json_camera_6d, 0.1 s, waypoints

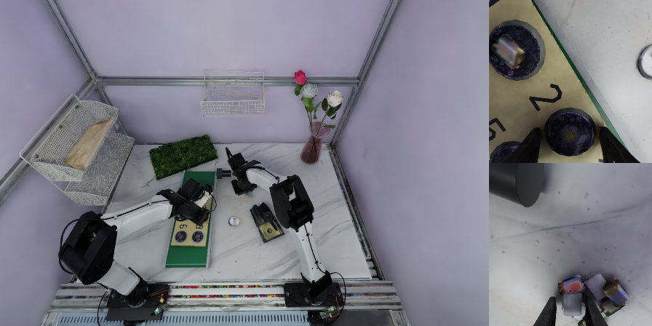R -8 127 1033, -9 41 91, 94 -27 22, 27. L -182 214 901, 17 38 91, 84 42 -34, 57. Camera 897, 0 -63 -77
{"right": {"position": [-0.008, 0.127, 1.033], "rotation": [-0.332, -0.872, 0.359, 0.939, -0.268, 0.218], "gripper": 0.027}, "left": {"position": [-0.182, 0.214, 0.901], "rotation": [0.515, -0.820, 0.249, 0.840, 0.424, -0.340], "gripper": 0.057}}

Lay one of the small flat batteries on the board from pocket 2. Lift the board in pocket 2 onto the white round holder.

{"right": {"position": [-0.008, 0.127, 1.033], "rotation": [-0.330, -0.873, 0.359, 0.940, -0.269, 0.211], "gripper": 0.011}, "left": {"position": [-0.182, 0.214, 0.901], "rotation": [0.515, -0.820, 0.251, 0.839, 0.422, -0.343], "gripper": 0.057}}
